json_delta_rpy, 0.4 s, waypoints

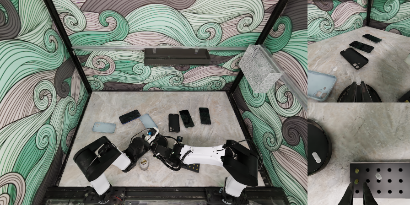R 189 -56 44, 42 -12 -90, -32 -95 -3, 15. L 284 33 117, 70 -68 -22, -69 -72 -1, 9. Camera -135 62 908, 64 0 -77, 0 -100 0

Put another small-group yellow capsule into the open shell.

{"right": {"position": {"x": 0.1, "y": 2.2, "z": -1.4}, "rotation": {"roll": 0.3, "pitch": -0.1, "yaw": 0.0}, "grip": 0.17}, "left": {"position": {"x": -0.3, "y": 0.6, "z": -0.8}, "rotation": {"roll": 0.1, "pitch": 0.1, "yaw": 0.0}, "grip": 0.07}}
